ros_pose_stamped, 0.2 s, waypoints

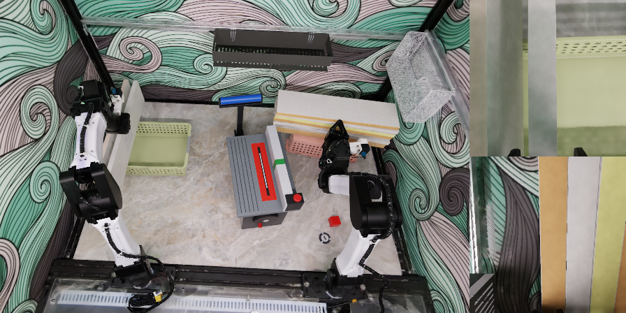R 512 -335 201, 95 -31 3, 3 1 -100, 9. L 461 427 192, 45 0 -89, 1 -100 0, 33. Camera -122 28 1000, 51 0 -86, 4 -100 2
right_pose: {position: {x: 0.5118, y: -0.3348, z: 0.2015}, orientation: {x: -0.403, y: 0.568, z: -0.578, w: 0.426}}
right_gripper: {position: 0.0090}
left_pose: {position: {x: 0.4608, y: 0.4274, z: 0.1924}, orientation: {x: -0.972, y: -0.005, z: -0.234, w: 0.001}}
left_gripper: {position: 0.0329}

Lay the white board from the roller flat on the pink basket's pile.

right_pose: {position: {x: 0.4912, y: -0.3246, z: 0.1979}, orientation: {x: -0.443, y: 0.556, z: -0.551, w: 0.437}}
right_gripper: {position: 0.0085}
left_pose: {position: {x: 0.4625, y: 0.4288, z: 0.1916}, orientation: {x: -0.971, y: -0.004, z: -0.240, w: 0.003}}
left_gripper: {position: 0.0315}
